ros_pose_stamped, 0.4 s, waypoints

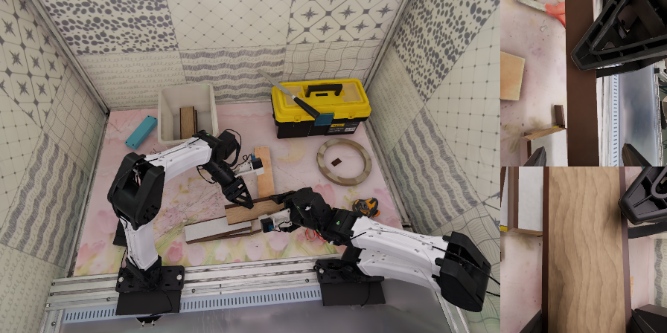R 182 -82 115, 52 59 -62, 70 13 71, 60. L 197 2 133, -50 -61 -61, -70 -12 70, 61. Camera -158 9 920, 52 -2 -85, -4 -100 0
right_pose: {position: {x: 0.1823, y: -0.0821, z: 0.1153}, orientation: {x: 0.500, y: 0.748, z: 0.432, w: 0.059}}
right_gripper: {position: 0.0600}
left_pose: {position: {x: 0.1966, y: 0.0020, z: 0.1331}, orientation: {x: 0.745, y: -0.498, z: -0.044, w: 0.440}}
left_gripper: {position: 0.0610}

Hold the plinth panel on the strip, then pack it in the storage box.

right_pose: {position: {x: 0.1823, y: -0.0823, z: 0.1155}, orientation: {x: 0.500, y: 0.748, z: 0.432, w: 0.059}}
right_gripper: {position: 0.0186}
left_pose: {position: {x: 0.1832, y: -0.0180, z: 0.1139}, orientation: {x: 0.748, y: -0.494, z: -0.036, w: 0.442}}
left_gripper: {position: 0.0599}
